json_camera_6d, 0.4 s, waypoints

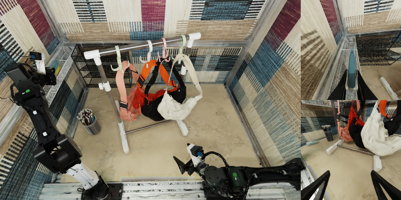R 154 248 704, -61 -43 67, 78 -49 39, 92. L -483 -147 717, -6 -61 79, 99 6 12, 19. Camera 881, -1 -62 -78
{"right": {"position": [0.154, 0.248, 0.704], "rotation": [-0.162, -0.753, -0.638, 0.779, -0.495, 0.386], "gripper": 0.092}, "left": {"position": [-0.483, -0.147, 0.717], "rotation": [0.124, -0.792, -0.597, 0.991, 0.064, 0.121], "gripper": 0.019}}

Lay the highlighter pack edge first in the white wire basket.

{"right": {"position": [0.154, 0.248, 0.704], "rotation": [-0.163, -0.753, -0.638, 0.779, -0.495, 0.385], "gripper": 0.092}, "left": {"position": [-0.483, -0.143, 0.718], "rotation": [0.112, -0.807, -0.580, 0.991, 0.051, 0.121], "gripper": 0.000}}
